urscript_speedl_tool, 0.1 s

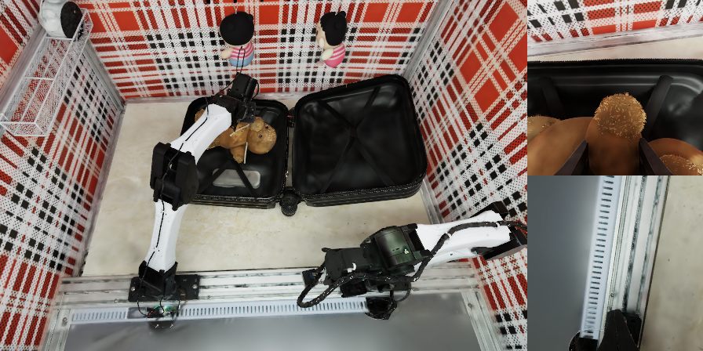R 160 788 147, -36 93 -8, -20 1 98, 0. L -81 780 707, 0 76 65, 100 5 -6, 39. Camera 930, 0 86 50, 100 1 0

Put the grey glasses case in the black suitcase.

speedl(in_tool([0.000, 0.000, 0.000, 0.00, 0.00, 0.00]), a=5) # right
rq_move(255) # right
speedl(in_tool([-0.001, -0.004, -0.001, 0.05, 0.01, -0.01]), a=5) # left
rq_move(174) # left
